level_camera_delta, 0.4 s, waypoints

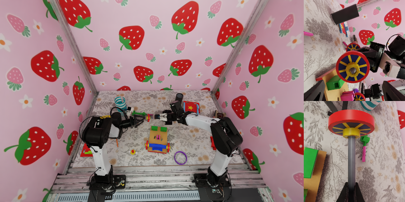R 72 766 517, -64 67 38, -1 -51 86, 10. L -58 752 491, 94 7 32, 17 -94 -29, 84. Camera 863, 1 74 67, 100 -1 0

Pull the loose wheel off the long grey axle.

R500500500500500500490 L536503516501499500501
